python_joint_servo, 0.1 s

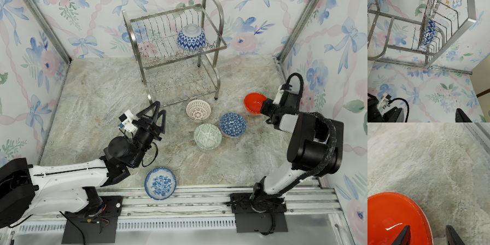R joints -19 97 41 15 -10 10, 408 -417 53, 75 -8 -65, -31 -92 -24, 38. L joints -59 69 23 59 -32 -96, 257 48 269, 88 -44 15, -3 27 96, 53. Camera -105 -19 836, 48 -2 -88, -2 -100 1
right.servo_j([-0.330, 1.700, 0.724, 0.270, -0.177, 0.177])
right.gripper.move(0.038)
left.servo_j([-1.024, 1.212, 0.394, 1.023, -0.566, -1.682])
left.gripper.move(0.053)

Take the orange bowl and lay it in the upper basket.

right.servo_j([-0.331, 1.699, 0.731, 0.269, -0.178, 0.180])
left.gripper.move(0.054)
